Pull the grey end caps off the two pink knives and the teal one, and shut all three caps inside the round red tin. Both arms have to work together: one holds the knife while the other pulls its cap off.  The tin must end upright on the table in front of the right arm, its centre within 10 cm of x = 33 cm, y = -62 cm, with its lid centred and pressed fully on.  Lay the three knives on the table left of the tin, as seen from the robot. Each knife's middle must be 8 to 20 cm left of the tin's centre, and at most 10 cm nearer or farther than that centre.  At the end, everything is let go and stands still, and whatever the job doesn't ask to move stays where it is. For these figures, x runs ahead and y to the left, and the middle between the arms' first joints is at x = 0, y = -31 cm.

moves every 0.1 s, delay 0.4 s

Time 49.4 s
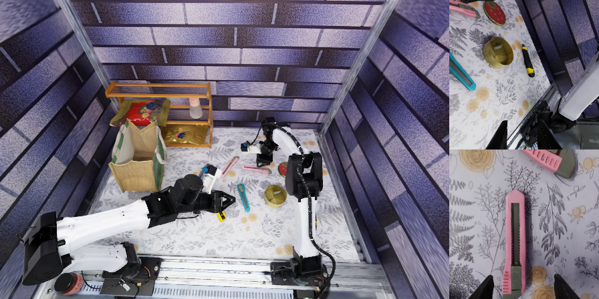C550 R539699393478597506513497599055 L506661326585545528553427457028

hold
hold
hold
hold
R498508500
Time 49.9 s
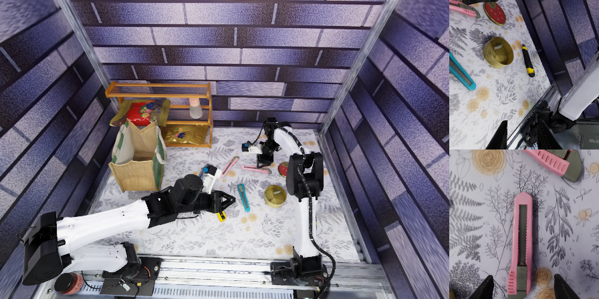C550 R539698391474596503512500599055 L506661326585546528553427457028

R495514500500502499500
R493521500
R492524500
R492522501
R492517502501502499500
R492513502
R493512502
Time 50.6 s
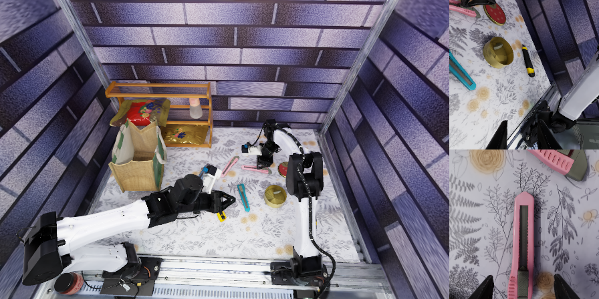C550 R539702391474596502512501599055 L506661326585546528553427457028

R494513501
R494513500
R495513500
R494512500
R495510499
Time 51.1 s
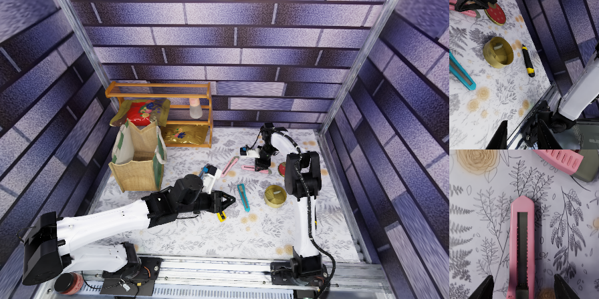C550 R537707392473596503513500599055 L506661326585546528553427457028

R496508498
R496506498
R497505499
R497504499
R497504498
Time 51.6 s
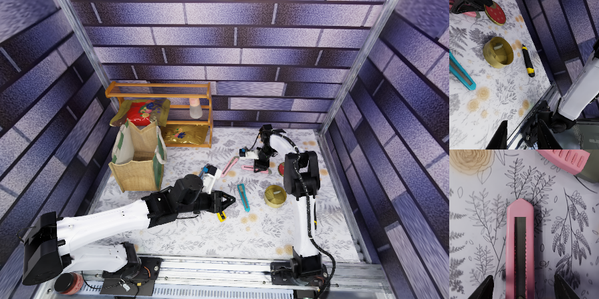C550 R536710392473596503513500599055 L506661326585546528553427457028

R497504498
R499503499
hold
R502500501
R502500501
